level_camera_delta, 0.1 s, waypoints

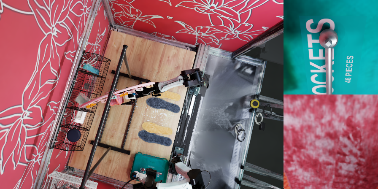R -136 1090 77, -96 1 -29, -29 -6 95, 66. L 51 1180 -424, 1 100 0, 22 -1 97, 62. Camera 1314, 0 100 10, 100 0 0

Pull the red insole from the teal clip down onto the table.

R500509498501500498491 L501501500500500499501
